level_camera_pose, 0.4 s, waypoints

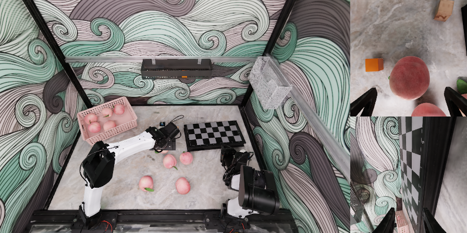R 268 819 463, -9 32 94, 3 95 -32, 37. L -70 812 478, -2 90 44, 100 1 2, 94. Camera 902, 0 76 65, 100 0 0
R567705366491532594503595468037 L483703369498590544600501502094

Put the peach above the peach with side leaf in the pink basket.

R567705366491533594503595468036 L482716372498590544600501501095
